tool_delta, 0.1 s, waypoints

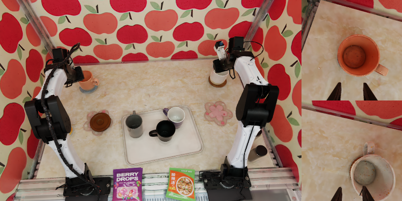R 343 734 688, -10 81 58, 96 -7 26, 28. L -394 739 627, -7 83 55, 95 -10 28, 30. Camera 890, -1 84 54, 100 2 0

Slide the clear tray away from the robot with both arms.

R458469472503489502501 L445514466496491499501
